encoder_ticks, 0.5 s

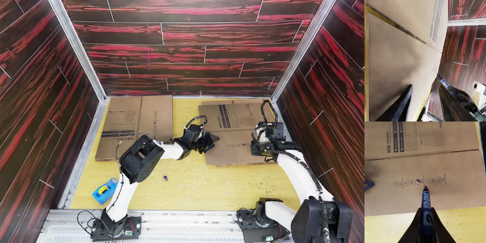R joints -8 64 43 -38 -2 -2, 276 -335 123, 50 -4 -86, -10 -100 -1, 18. L joints -47 128 75 25 22 -80, 354 -159 66, 29 -85 -43, 15 -40 90, 51. Camera -120 35 874, 61 -3 -79, -6 -100 -1
1957,2778,2542,1611,2029,2030,18,1516,3500,2902,2336,2300,1140,51

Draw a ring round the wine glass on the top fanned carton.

1965,2778,2540,1615,2036,2038,0,1514,3508,2898,2322,2290,1143,50
